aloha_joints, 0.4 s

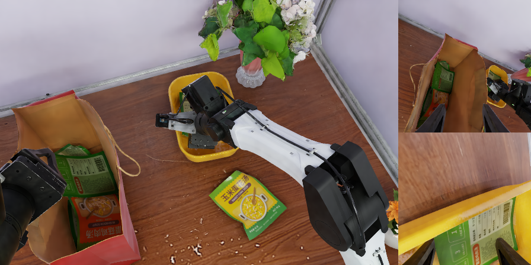R joints 20 133 104 -28 4 -53, 540 -116 38, 50 13 -86, 83 -34 44, 74. L joints -27 85 103 -57 -16 -43, 377 166 360, 77 -9 -63, 22 -90 38, 46. Camera 154 -3 774, 44 -14 -89, -31 -95 -1
[-0.468, 1.492, 1.790, -1.003, -0.273, -0.751, 0.49, 0.343, 2.324, 1.811, -0.485, 0.064, -0.932, 0.80]

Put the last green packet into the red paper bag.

[-0.468, 1.492, 1.790, -1.003, -0.273, -0.751, 0.50, 0.381, 2.232, 1.661, -0.189, 0.232, -0.921, 0.66]
